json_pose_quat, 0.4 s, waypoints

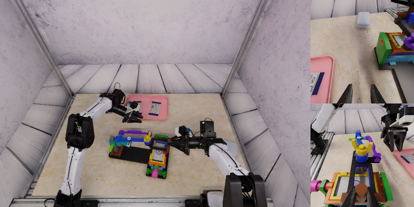R 248 -141 183, 18 95 -26, 98 -18 -1, 15. L 422 21 129, -20 -88 -43, -97 22 0, 24. Camera -133 -67 892, 66 0 -75, 0 -100 0
{"right": {"position": [0.248, -0.141, 0.183], "rotation": [0.391, -0.612, -0.506, -0.466], "gripper": 0.015}, "left": {"position": [0.422, 0.021, 0.129], "rotation": [0.417, 0.526, -0.662, 0.334], "gripper": 0.024}}

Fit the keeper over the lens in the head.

{"right": {"position": [0.248, -0.142, 0.175], "rotation": [0.391, -0.610, -0.505, -0.469], "gripper": 0.011}, "left": {"position": [0.422, 0.021, 0.130]}}
